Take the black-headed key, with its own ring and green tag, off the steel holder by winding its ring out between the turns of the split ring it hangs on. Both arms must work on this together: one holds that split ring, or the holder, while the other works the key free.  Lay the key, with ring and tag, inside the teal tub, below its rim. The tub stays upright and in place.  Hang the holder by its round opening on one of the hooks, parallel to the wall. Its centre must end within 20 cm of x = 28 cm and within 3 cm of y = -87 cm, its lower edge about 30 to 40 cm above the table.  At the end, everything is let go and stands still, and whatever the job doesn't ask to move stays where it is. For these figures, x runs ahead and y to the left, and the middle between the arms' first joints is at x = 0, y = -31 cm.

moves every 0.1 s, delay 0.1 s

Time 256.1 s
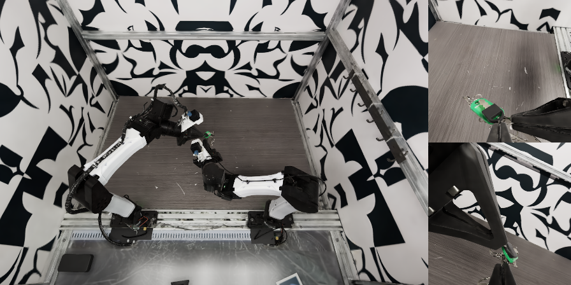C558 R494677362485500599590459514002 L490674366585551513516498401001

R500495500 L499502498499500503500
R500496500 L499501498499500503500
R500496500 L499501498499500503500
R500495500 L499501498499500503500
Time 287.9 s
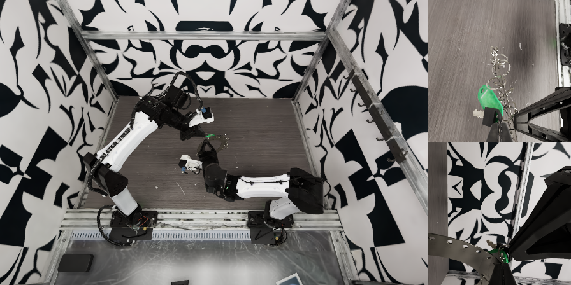C558 R494674360484499599486401497001 L492671364567574505512495401002

R499496499 L488517510502496511499
R499496499 L488517510502496511499
R498496499 L487517510502496511499
R498498499 L488516509502496510499
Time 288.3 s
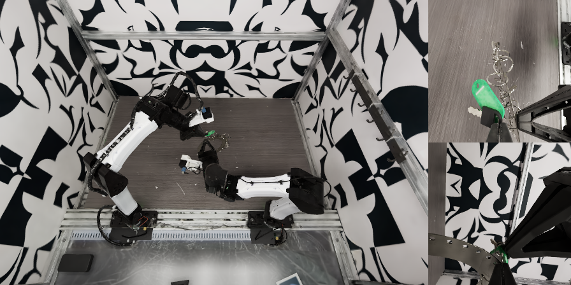C558 R495671359484497599487401495002 L490674366563577507516496401002

R492514500498498494499 L501500498502502501499
R488526502497498488499 L510486493503505495499
R488526502497498488499 L512482492503505493499
R490523502497498489499 L512483493503504493499
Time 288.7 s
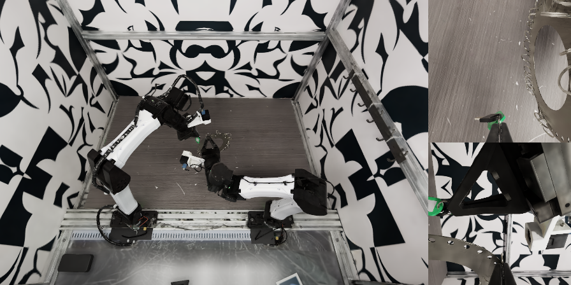C558 R496667359485494599494400493002 L485680370553584510521498402002

R493516500498498491499 L510483495502503493499
R496510499498498494499 L507484497502502493499
R498506499499499497499 L505486500502501495499
R500504500 L503492501502500497499
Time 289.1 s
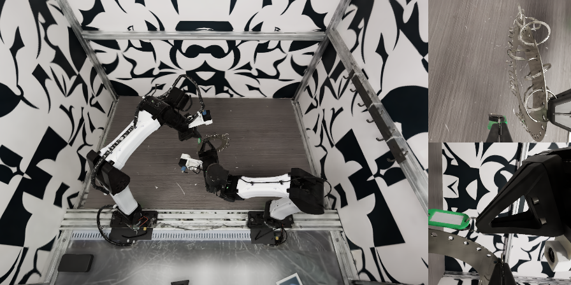C558 R495671360483497599486401495002 L487677368556582509518498402002

L501497502
hold
L500503500
L499503500
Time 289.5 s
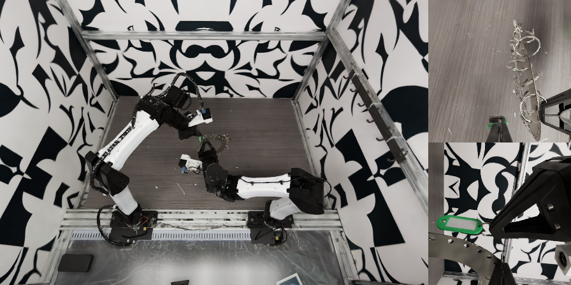C558 R494672359483498598485401495002 L488675368559580510518500402002

L499503500
L499503500
L499503500
L499503500
L499503500
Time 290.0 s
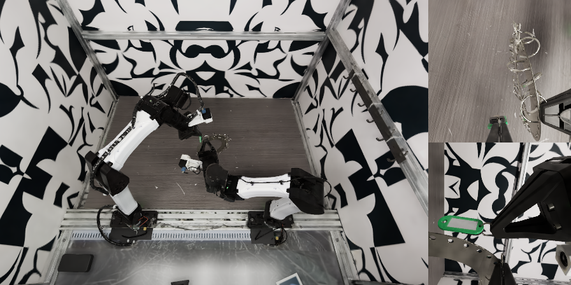C558 R494672359483498598485401495002 L488675368559580510518500402002

L499503500
L499503500
L499503500
L499503500
L499502500
hold
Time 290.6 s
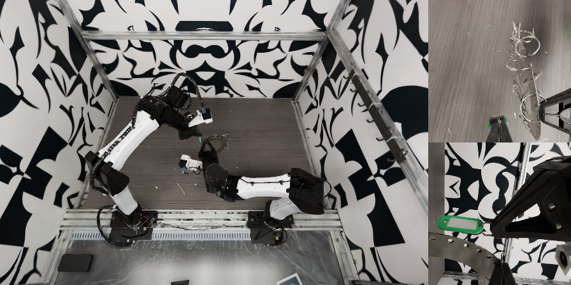C558 R494672359483498598485401495002 L488676368559580510518500402002

hold
hold
R501500496499499502499 L496500499499497500499
R502501492499499505499 L492498498498495500499
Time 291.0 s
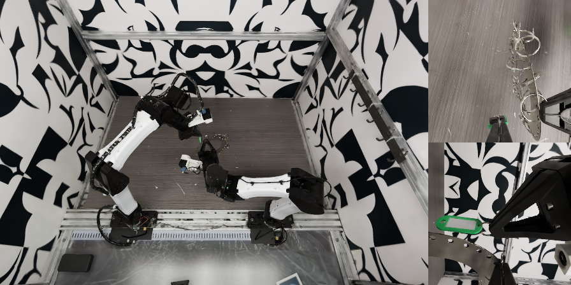C558 R494672359483498598486401495002 L488676368558581510518499402002

R505499491498499508499 L478495497500490501499
R507495491498500510499 L465490497502487502499
R509490494498502513499 L457488497504486503499
R512490495498503514499 L453489497507487505499
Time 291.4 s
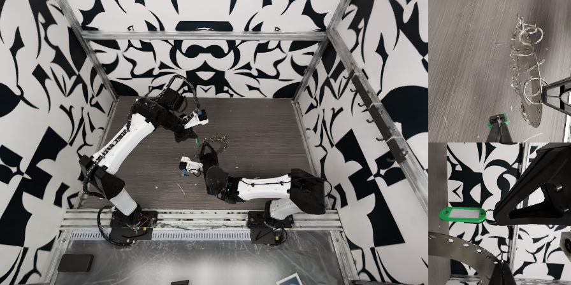C558 R495673357481498598492400496002 L482675366556581514526499403002

R512492496498504514499 L453495494507490507499
R513493497497504514499 L452500492506492509499
R511494498498503512499 L463501495505495508499
R512494498497503512499 L464503494505497509499
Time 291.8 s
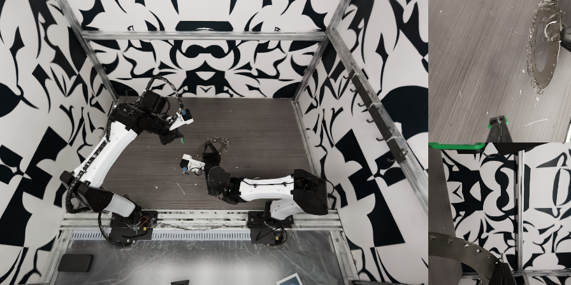C558 R497671357485497599505400498002 L468672364551582527537507407002

R512495498497504513499 L462506491506498511499
R513495498497505514499 L455507488507497512499
R510496498497504511499 L463504490506498510499
R510495497497503511499 L464503490506498511499
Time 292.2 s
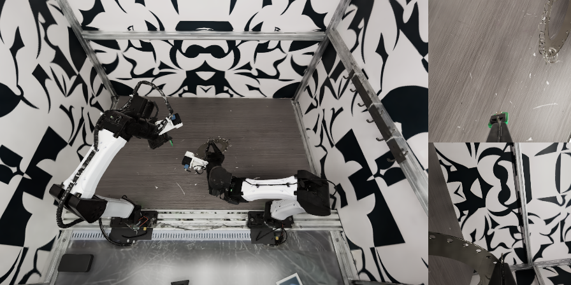C558 R500671357489498599518402500002 L456672361543584534541516410002

R510494497498503513499 L463507490505498512499
R512492497498504515499 L456511487505498514499
R510493498498504512499 L464509489504499512499
R509493497498503512499 L465508487504499512499
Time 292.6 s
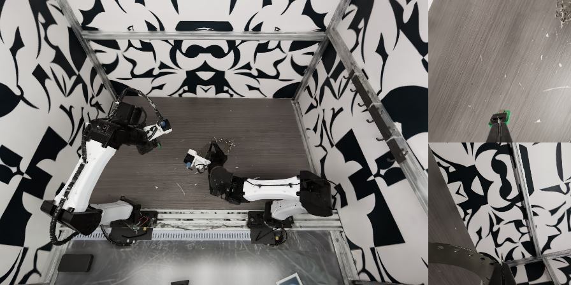C558 R502671357492499600529404501002 L445673357533585541543525413002

R509492497498503513499 L464510486503499513499
R510490497498503515499 L458514484502497515499
R508490498498503513499 L466511487501498513499
R508489498499502513499 L467512487500498513499
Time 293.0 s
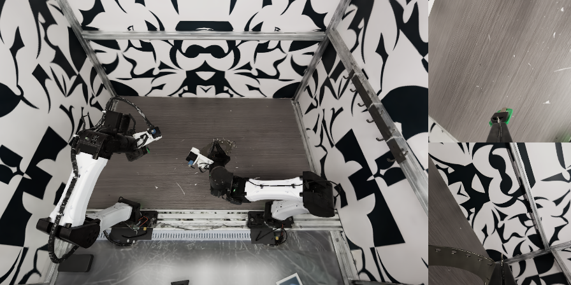C558 R505671356495500600540408502002 L434675352523586546544534417002

R508487498499502514499 L464514486499498514499
R509484499499502516499 L458516484499496516499
R508485499499502514499 L467513487498498513499
R509483501499503514499 L466512490497497512499
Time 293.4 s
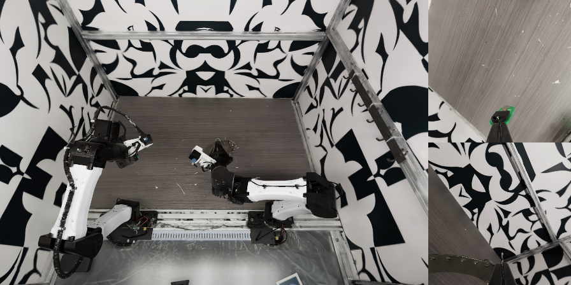C558 R507670356496501600550413503001 L423678347510586550544540420002

R511482503499504515499 L463513492495495512499
R514481504499505516499 L456515491493492512499
R513482504500504514499 L468512493494496510499
R515481506500506514499 L467510491494495508499
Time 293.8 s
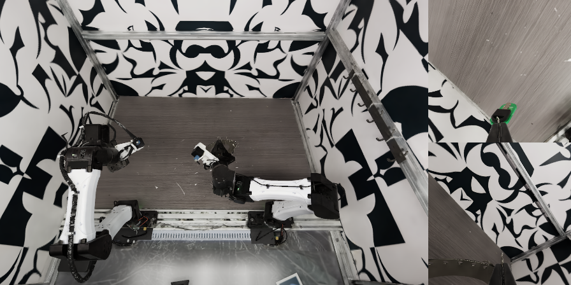C558 R508668356497502600561421503001 L411682345497588547549543424002

R517481507500506514499 L465510488493493507499
R519479508500507516499 L459510485493489507499
R523476508500508518499 L460509481493488506499
R525475508501508518499 L461509478492488505499
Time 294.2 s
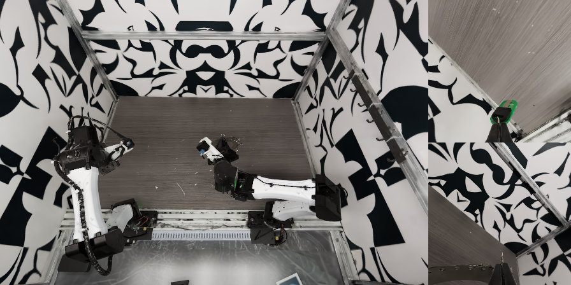C558 R512665358502502600570429500001 L399684341485589542556543429002

R524477508501508517499 L464508478493489504499
R526478508501509517499 L467508475493489503499
R527477508501509517499 L469509472492488502499
R526477507501509516499 L473507475493489501499
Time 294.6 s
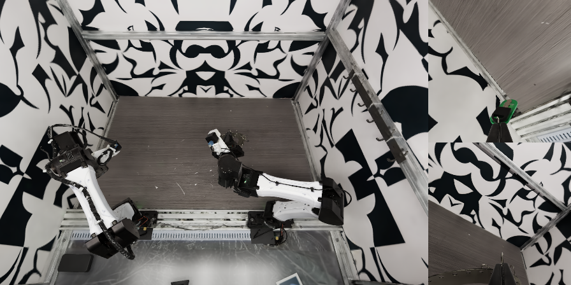C558 R518661361509502600581442494001 L386686334474590534566543439002

R530476506502510516499 L476507472494489500499
R532476506503510516499 L476507468493487500499
R530479505502509514499 L480508472494489499499
R533476504503510515499 L483507470495488498499
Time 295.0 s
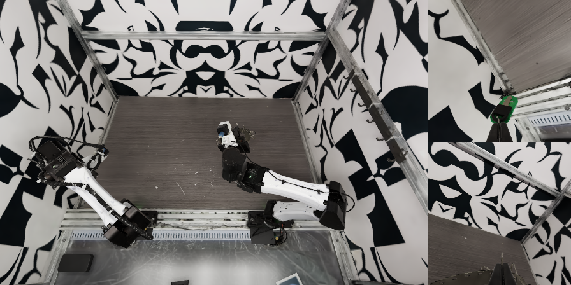C558 R526656364517502599588455486001 L377687324466591525576542451002

R535474503504511516499 L483507467495486498499
R531477502503510513499 L487506472496488497499
R535476501504511514499 L489506470496488497499
R539474501505512515499 L490506467497486497499
